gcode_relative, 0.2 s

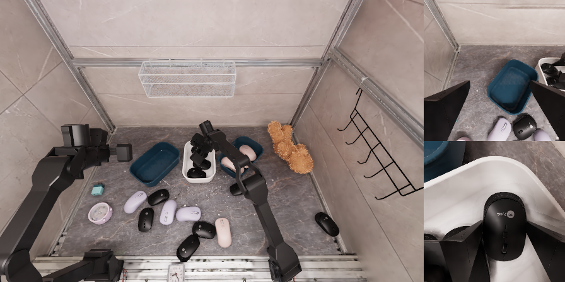R 527 3 39, 35 41 -84, 85 -53 9, 58. L 356 305 283, 76 -1 -65, 0 -100 1, 86. Camera -48 -56 803, 65 -1 -76, -1 -100 0

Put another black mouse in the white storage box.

T1 G91 G1 X-0.1 Y-0.3 Z4.8 A0.4 B-0.5 C0.0 S68.9
